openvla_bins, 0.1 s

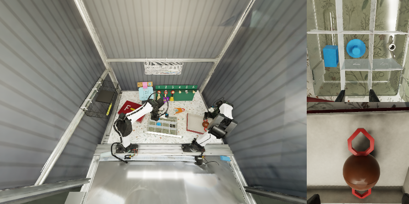R 547 178 842, -1 62 78, 96 21 -16, 90. L 31 164 825, 17 63 76, -14 77 -62, 28. Camera 897, -2 -61 -79

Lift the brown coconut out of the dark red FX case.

128 132 133 129 129 127 244 128 128 128 128 128 128 74
